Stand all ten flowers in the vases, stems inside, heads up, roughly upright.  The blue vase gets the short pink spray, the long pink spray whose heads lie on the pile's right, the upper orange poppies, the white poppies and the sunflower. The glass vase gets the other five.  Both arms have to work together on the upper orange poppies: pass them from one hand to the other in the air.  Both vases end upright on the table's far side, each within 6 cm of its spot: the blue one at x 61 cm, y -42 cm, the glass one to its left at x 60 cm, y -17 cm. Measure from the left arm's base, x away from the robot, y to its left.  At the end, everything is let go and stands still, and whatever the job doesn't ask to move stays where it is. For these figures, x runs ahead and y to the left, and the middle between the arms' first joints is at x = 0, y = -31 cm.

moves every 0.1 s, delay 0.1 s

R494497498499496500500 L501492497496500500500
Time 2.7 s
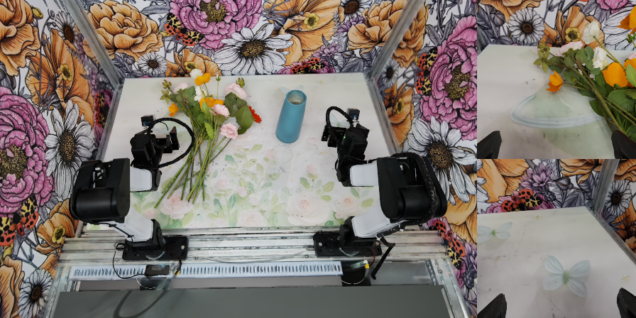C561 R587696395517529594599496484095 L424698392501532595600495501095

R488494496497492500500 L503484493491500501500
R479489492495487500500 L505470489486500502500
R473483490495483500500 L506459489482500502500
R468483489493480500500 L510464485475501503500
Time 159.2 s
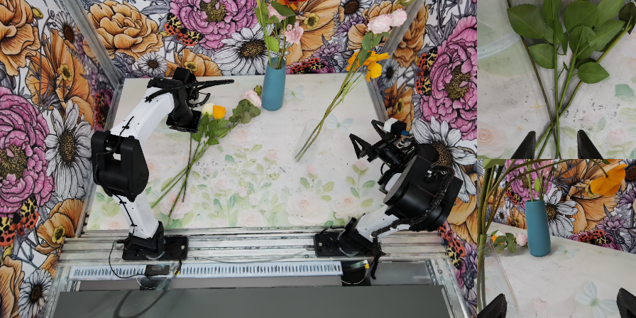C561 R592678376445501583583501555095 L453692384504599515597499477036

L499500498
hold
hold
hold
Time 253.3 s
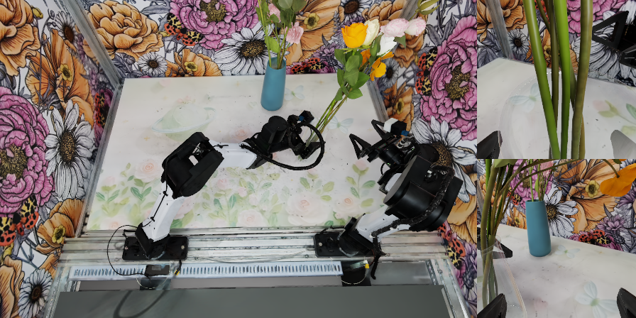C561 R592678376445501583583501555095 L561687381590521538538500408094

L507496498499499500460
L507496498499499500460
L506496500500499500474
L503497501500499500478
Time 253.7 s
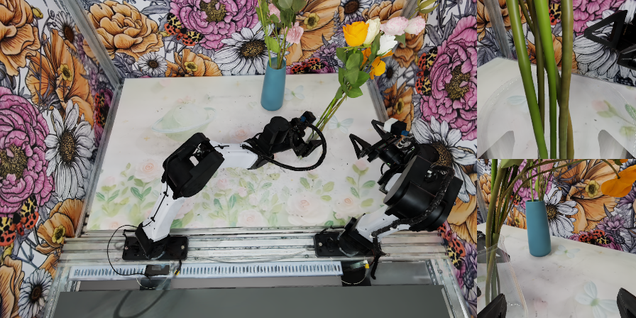C561 R592678376445501583583501555095 L563687380590522538539500408072

L502497500500500499478
L502497499500500499478
L501497499
L501497499
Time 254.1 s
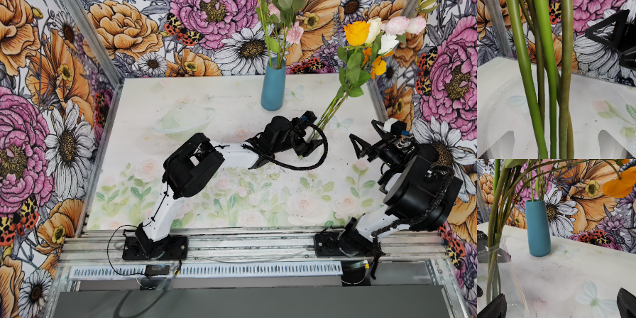C561 R592678376445501583583501555095 L563687380590522538539500408072

L501497500
L501497500
L501497500
L501497499
L501497499
L501497499
L501497499
L501497499
L501497499
L501497499
L501497499
L501497499
L500497499
L500497499
L500498500
L500497500
L500498500
L500498500
L500498500
L500498500
L500498500
L500498500
L500498500
L500489500
L500480499
L500472499
L500464499
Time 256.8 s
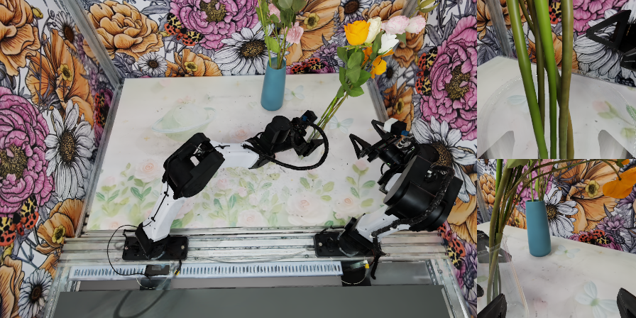C561 R592678376445501583583501555095 L563687380590523538539499408072

L497457497
L494449496502500498490
L482448488503500496490
L471447482505500495490
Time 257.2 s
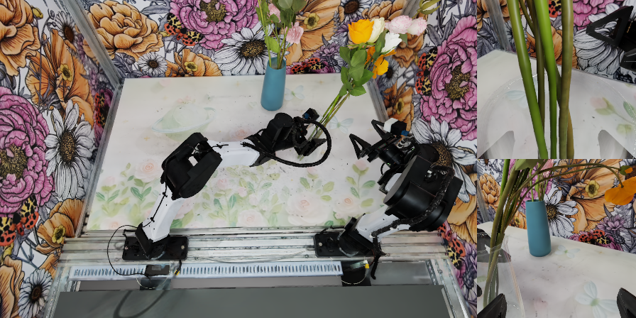C561 R592678376445501583583501555095 L563687379588530536539496408072

L472448484507500493490
L470448483508500491490
L468448484510500490490
L466449484510499489490
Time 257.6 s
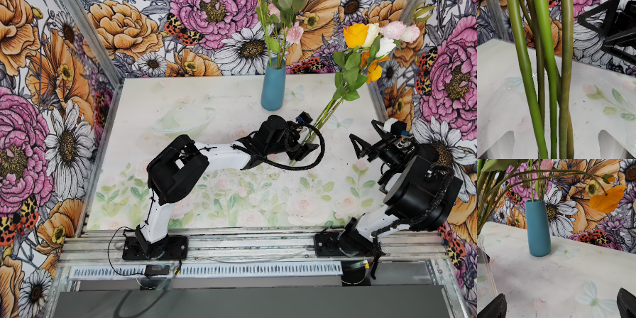C561 R592678376445501583583501555095 L553686372587535535539494408072

L465447483511499488490
L465447483512499487490
L467446485513499486490
L466445487513499486490
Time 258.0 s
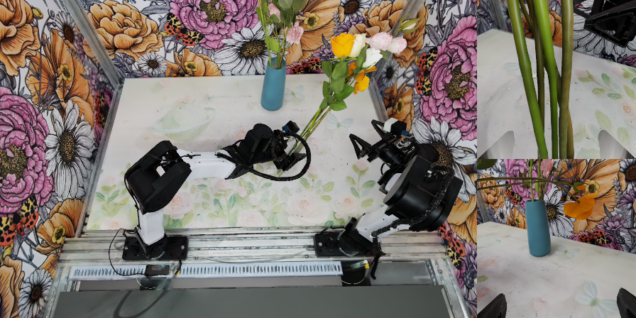C561 R592678376445501583583501555095 L542686363587537534539493408072

L463446489513498486490
L465447492513497486490
L461447499514493486490
L459449504514490487490
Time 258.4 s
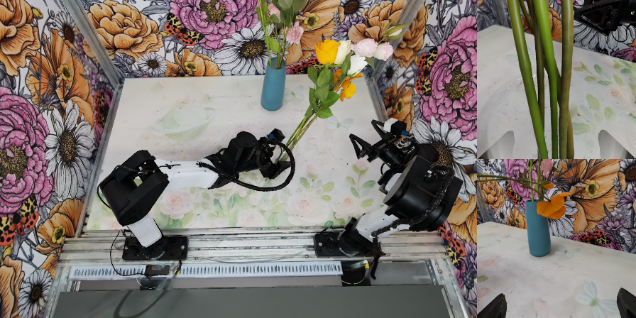C561 R592678376445501583583501555095 L532684357587536534539493408072

L458452507514488487490
L455455516514484488490
L454457522513480489490
L458460525513480490490
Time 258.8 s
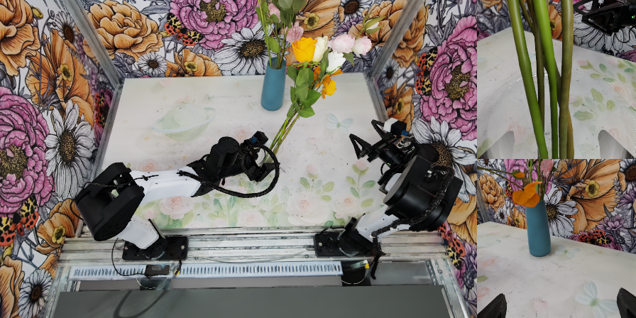C561 R592678376445501583583501555095 L518681357582534546550495414072

L456461527513478491490
L454464528512477492490
L457468525511478492490
L454470526511477493490
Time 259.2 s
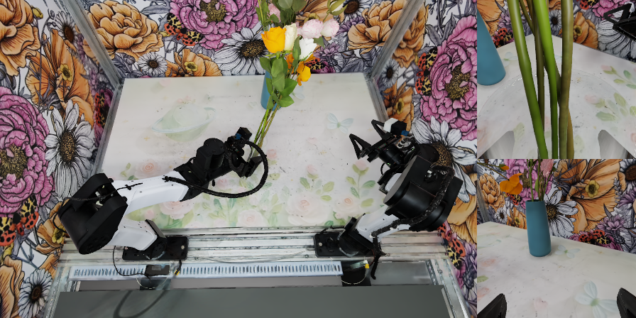C561 R592678376445501583583501555095 L508679362574531559563497423072

L452472526510476494490
L455473524510478495490
L452472525510477495490
L450473525510476495490
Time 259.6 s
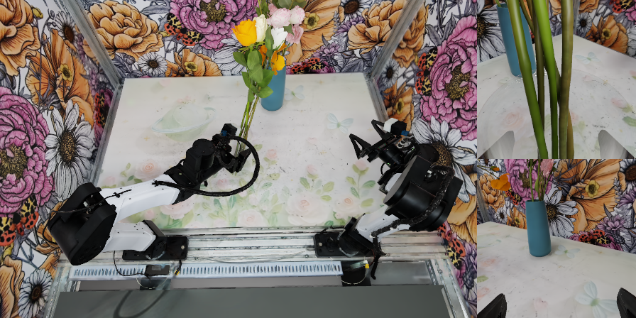C561 R592678376445501583583501555095 L497678367563530572576498435072

L453474522510478495490
L451475522510477496490
L449476523510476496490
L453476521510478496490
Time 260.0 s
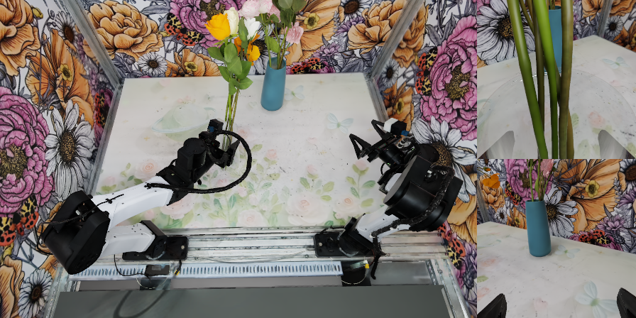C561 R592678376445501583583501555095 L485678372548530582586499449072

L452476524510476496490
L451476527510474497490
L459476523510478497490
L460476529510475497490
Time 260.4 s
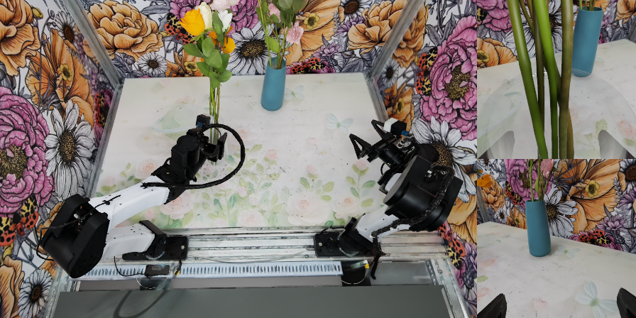C561 R592678376445501583583501555095 L473678377532530590594500467072

L462477536510474498490
L470474532510478497490
L472463539514476496490
L475455545517474495490
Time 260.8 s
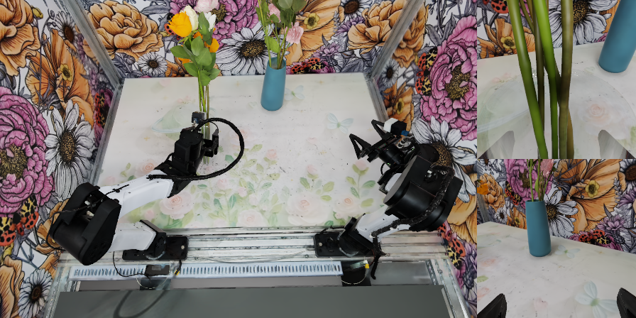C561 R592678376445501583583501555095 L466684383515536592598504482072

L478454542517477495490
L478457544516475495490
L479459545516473495490
L481461544515474496490
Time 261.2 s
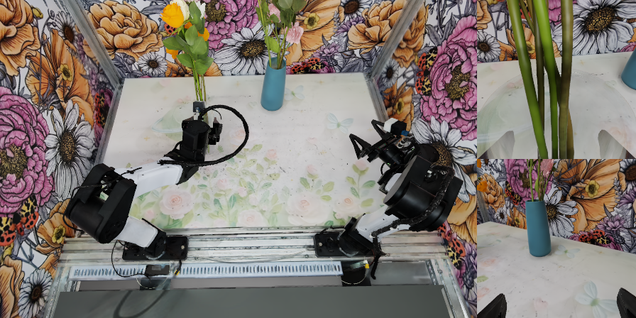C561 R592678376445501583583501555095 L465682395499533594600505499072

L482463545515474496490
L481465544514473497490
L482466542513474497490
L481469542512473498490
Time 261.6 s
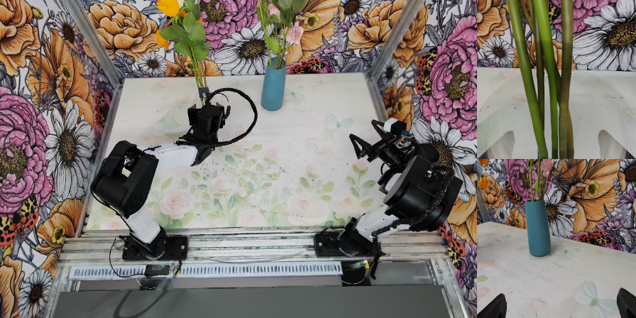C561 R592678376445501583583501555095 L467680410484528594599504516072

L479474540509472499490
L478478536508473500490
L477481536506472501490
L476483535505471502490
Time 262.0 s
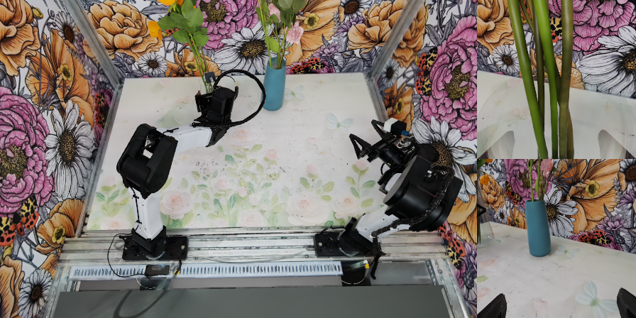C561 R592678376445501583583501555095 L468679425466525591594501535072

L475483532504472502490
L475486531504472502490
L473488528502472503490
L473488519502475504490
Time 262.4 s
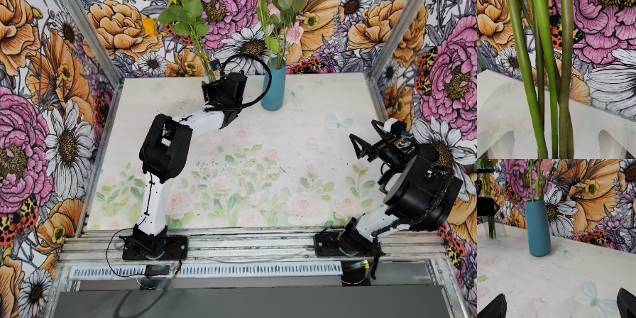C561 R592678376445501583583501555095 L470679437453523585587499548072

L472495508501479505490
L471501499500481506490
L472503497501484506490
L473502496502486506490
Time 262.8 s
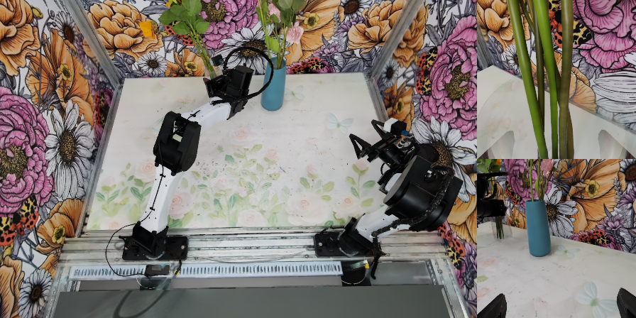C561 R592678376445501583583501555095 L469684441446525581583499555072

L473497494502487505490
L473490494503487505490
L473490494504487505490
L474492493504487505490
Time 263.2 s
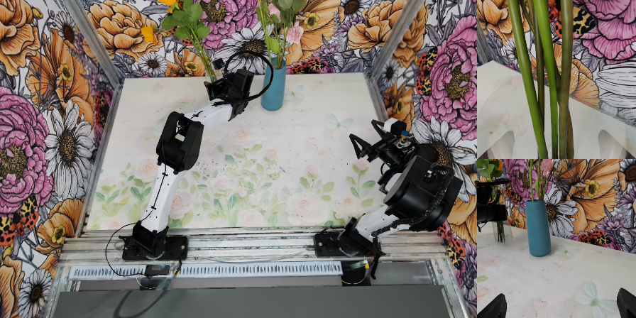C561 R592678376445501583583501555095 L469687441446526580583500556072

L474494493504488505490
L474496493503488505490
L474499493503488506490
L474499493502488506490
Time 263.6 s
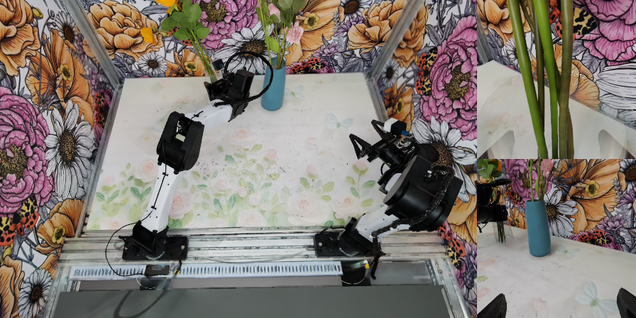C561 R592678376445501583583501555095 L469687441445524580582498557072

L474499493501489506490
L475499492500489506490
L475499492500489506490
L475499492500489506490
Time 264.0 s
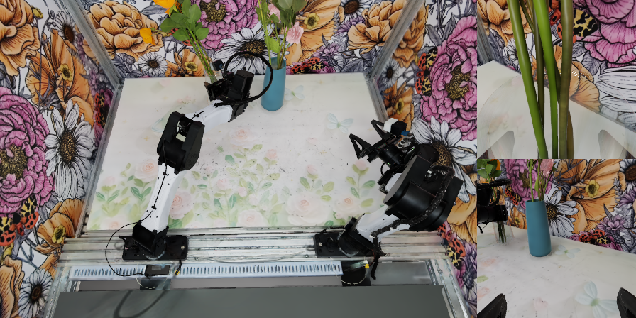C561 R592678376445501583583501555095 L469687441445523580582497557072

L475499492500489506490
L476499493499490506490
L480499494499492505490
L487499494499494504490
